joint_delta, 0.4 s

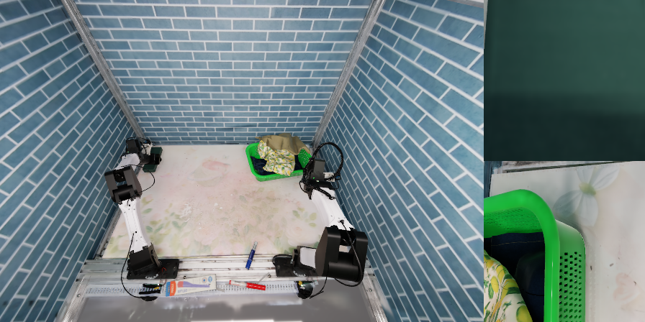R joints -10 73 50 -19 13 74, 359 -401 176, 68 -34 -65, -73 -15 -67, 55. L joints 21 150 124 -28 14 16, 607 490 15, 62 -2 -78, -1 -100 2, 88. Camera -142 -50 879, 65 -2 -76, -2 -100 1

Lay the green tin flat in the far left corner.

R500500500500500500499 L527294331465510519501
